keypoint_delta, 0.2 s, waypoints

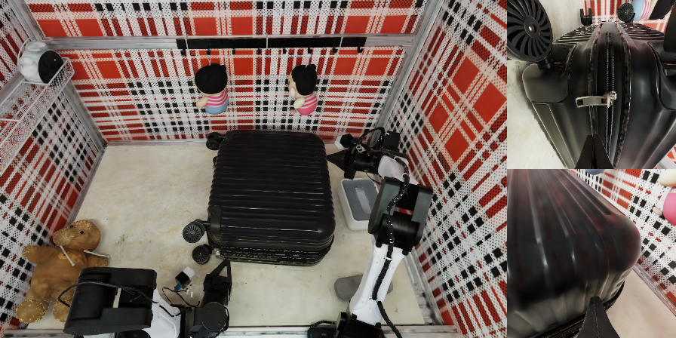R 252 719 640, -80 34 49, 46 -17 87, 0. L -81 789 305, 24 14 96, 7 -99 12, 0. Camera 885, 0 77 64, 100 1 0

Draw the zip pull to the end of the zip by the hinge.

R500500500500500500500500500 L497495508502509498501509497
